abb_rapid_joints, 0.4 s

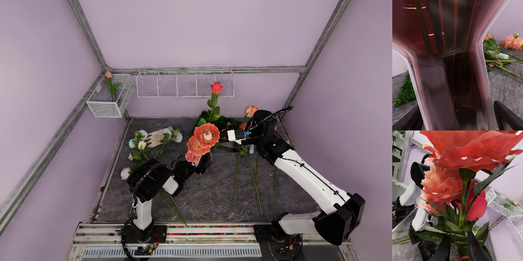R joints 30 78 75 -5 -66 -36, 233 4 401, -10 99 -4, 87 11 49, 23. L joints -37 110 29 76 3 9, 356 30 100, 77 -63 -10, -64 -76 -15, 86. Camera -121 60 878, 65 0 -76, 0 -100 -1
T_ROB_R: MoveAbsJ [30.4,77.8,75.5,-5.0,-66.0,-36.1], vmax, fine, tool0;
T_ROB_R: g_MoveTo 22.6;
T_ROB_L: MoveAbsJ [-36.8,109.9,28.7,76.2,2.8,8.9], vmax, fine, tool0;
T_ROB_L: g_MoveTo 85.9;

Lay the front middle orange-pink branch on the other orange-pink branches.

T_ROB_R: MoveAbsJ [34.8,80.7,75.8,-1.6,-61.1,-34.0], vmax, fine, tool0;
T_ROB_R: g_MoveTo 23.1;
T_ROB_L: MoveAbsJ [-36.8,109.9,28.7,76.3,2.8,8.9], vmax, fine, tool0;
T_ROB_L: g_MoveTo 45.0;
